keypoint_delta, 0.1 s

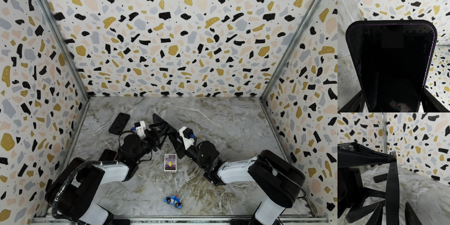R 32 699 464, -71 1 71, 71 0 71, 31. L -8 682 486, 70 1 72, 0 -100 2, 74. Camera 889, 1 76 65, 100 -1 0

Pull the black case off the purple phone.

R499501502503502503497502497 L500500500500510500500490500
